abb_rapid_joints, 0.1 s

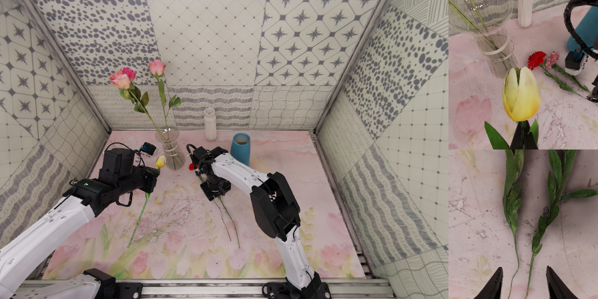R joints 40 126 105 -70 1 8, 322 -34 55, -2 -2 -100, 53 -85 1, 48. L joints -20 70 57 -29 2 3, 336 177 200, 67 -30 -68, -41 -91 0, 2. Camera -46 -60 800, 63 0 -77, 0 -100 1
T_ROB_R: MoveAbsJ [40.4,125.7,105.3,-70.3,1.0,7.6], vmax, fine, tool0;
T_ROB_R: g_MoveTo 47.7;
T_ROB_L: MoveAbsJ [-19.9,69.9,56.7,-29.1,2.3,3.4], vmax, fine, tool0;
T_ROB_L: g_MoveTo 2.4;

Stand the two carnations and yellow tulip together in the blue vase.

T_ROB_R: MoveAbsJ [40.4,124.6,105.7,-70.8,0.9,7.1], vmax, fine, tool0;
T_ROB_R: g_MoveTo 48.3;
T_ROB_L: g_MoveTo 0.0;
